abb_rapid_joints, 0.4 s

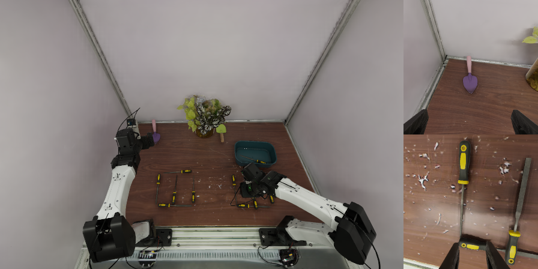R joints 39 69 43 -48 -1 36, 183 -152 78, 20 19 -96, 8 -98 -18, 32. L joints 8 71 59 -13 0 0, 400 365 275, 89 13 -44, 14 -99 1, 93. Camera -126 50 897, 65 1 -76, 0 -100 -2
T_ROB_R: MoveAbsJ [38.9,68.6,42.9,-48.4,-1.0,36.1], vmax, fine, tool0;
T_ROB_R: g_MoveTo 31.8;
T_ROB_L: MoveAbsJ [8.2,70.7,58.7,-13.4,0.4,0.3], vmax, fine, tool0;
T_ROB_L: g_MoveTo 92.6;

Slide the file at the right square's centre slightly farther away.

T_ROB_R: MoveAbsJ [33.9,61.7,38.3,-49.2,0.1,32.4], vmax, fine, tool0;
T_ROB_R: g_MoveTo 32.1;
